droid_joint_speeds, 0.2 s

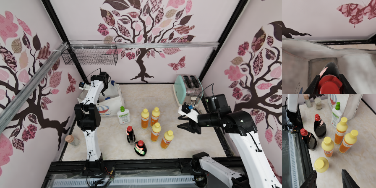R joints 14 57 82 -83 -39 -45, 149 -158 323, 25 72 -65, 94 -34 -1, 44. L joints -1 124 120 -78 -47 -85, 445 413 195, 12 73 -67, 99 -9 9, 29. Camera -107 49 856, 64 -2 -76, -3 -100 0

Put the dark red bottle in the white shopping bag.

[0.00, 0.00, 0.00, 0.00, 0.00, 0.00, 0.50, 0.00, -0.02, -0.02, 0.03, -0.01, 0.00, 1.00]
